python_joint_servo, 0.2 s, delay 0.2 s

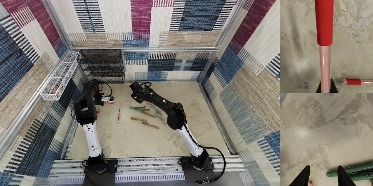R joints 43 143 135 -50 12 75, 476 77 98, 52 19 -84, -46 -76 -46, 42. L joints 10 131 112 -69 4 99, 448 369 54, 3 -5 -100, -100 0 -3, 7. Camera -119 58 888, 63 -1 -78, -3 -100 -1
right.servo_j([0.743, 2.491, 2.352, -0.872, 0.214, 1.303])
right.gripper.move(0.042)
left.servo_j([0.174, 2.282, 1.956, -1.205, 0.066, 1.734])
left.gripper.move(0.007)

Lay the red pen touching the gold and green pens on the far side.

right.servo_j([0.668, 2.550, 2.417, -1.190, 0.251, 1.365])
left.servo_j([0.187, 2.317, 1.882, -1.138, 0.036, 1.751])
left.gripper.move(0.000)
